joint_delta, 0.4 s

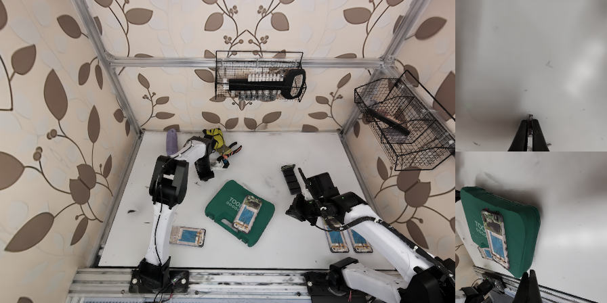R joints 20 64 42 -43 -22 53, 212 -157 122, 24 50 -83, -39 -74 -56, 0. L joints -18 133 105 -63 0 53, 426 178 13, 0 0 -100, -94 -35 0, 5. Camera -135 62 899, 63 1 -77, 1 -100 -1

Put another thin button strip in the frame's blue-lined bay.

L499487558422498499496
